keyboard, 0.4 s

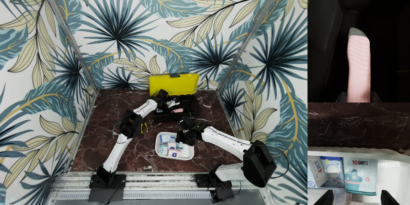R 193 805 324, -19 97 14, 96 22 -15, 58. L 158 826 578, 68 73 12, 23 -5 -97, 27. Camera 880, 1 78 63, 100 -2 0

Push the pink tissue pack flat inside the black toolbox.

L> d11 f17 w1 e1 x13
